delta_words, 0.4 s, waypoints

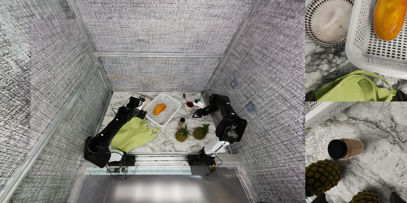R 376 715 441, -53 85 5, 75 44 49, 74. L -98 688 462, 22 80 56, 87 10 -48, 92. Camera 882, 1 77 64, 100 -1 0

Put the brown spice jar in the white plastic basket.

R left 30 down 9 away 3 tipaway 8 ccw 30 tipright 9 close 1 L right 0 tipaway 0 open 1
